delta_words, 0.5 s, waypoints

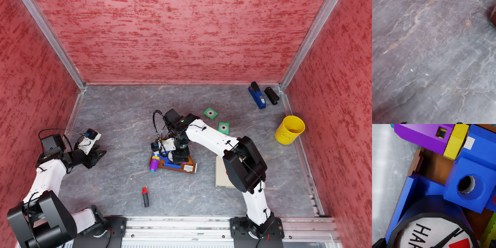R -53 848 366, -27 96 -7, -20 2 98, 80. L -367 813 371, 43 68 59, 81 0 -59, 40. Camera 924, -1 85 52, 100 1 0

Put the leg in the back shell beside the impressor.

R right 50 up 44 near 8 tipnear 3 cw 5 tipleft 9 close 1 L left 37 down 3 near 8 tipnear 14 ccw 19 tipright 6 close 7
